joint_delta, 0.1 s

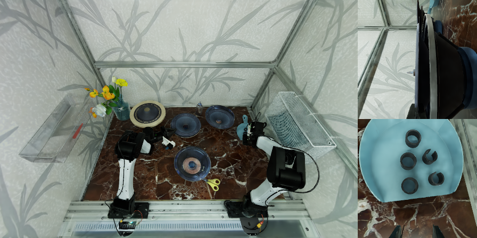R joints -13 97 55 -15 9 -6, 385 -420 59, 48 -28 -83, -22 -96 20, 34. L joints -11 130 54 75 51 91, 443 73 94, 43 -90 -1, 0 1 -100, 2. Camera -116 47 890, 64 0 -77, 0 -100 0

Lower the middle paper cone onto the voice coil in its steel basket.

R500500500500500500499 L500500500500500500498
